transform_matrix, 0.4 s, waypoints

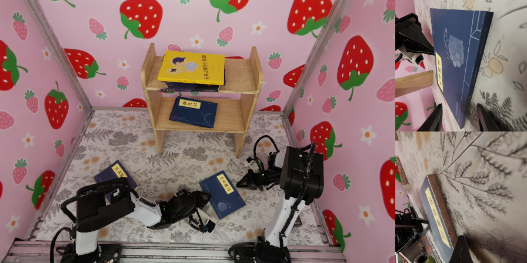R 281 -256 12, 1 77 -64, -1 -64 -77, 0. L 206 -106 27, 52 -67 -53, -31 43 -85, 42. Camera -120 -62 872, 64 0 -77, 1 -100 1
right matrix: 1.000 -0.015 0.012 0.281 -0.019 -0.640 0.768 -0.256 -0.004 -0.768 -0.640 0.012; gripper: 0.000
left matrix: -0.797 -0.315 0.515 0.206 -0.604 0.426 -0.674 -0.106 -0.007 -0.848 -0.529 0.027; gripper: 0.042

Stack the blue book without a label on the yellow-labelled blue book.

right matrix: 1.000 -0.017 0.010 0.265 -0.019 -0.642 0.766 -0.227 -0.007 -0.766 -0.643 0.015
left gripper: 0.041
